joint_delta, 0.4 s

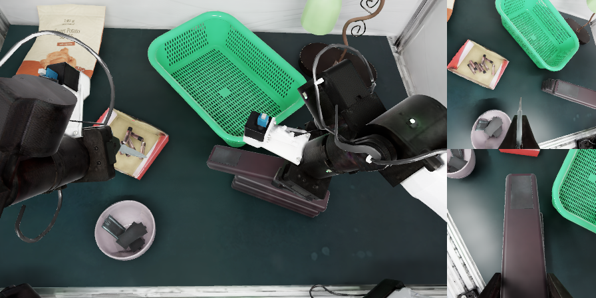R joints 33 75 76 -69 -9 -31, 224 -125 218, 22 33 -92, 91 -42 7, 47. L joints -39 60 72 -59 -7 -37, 234 148 280, 60 -31 -74, -8 -94 33, 4. Camera -7 6 728, 47 -5 -88, -1 -100 5

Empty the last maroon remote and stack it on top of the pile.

R609553548490511519455 L373435433486371343496
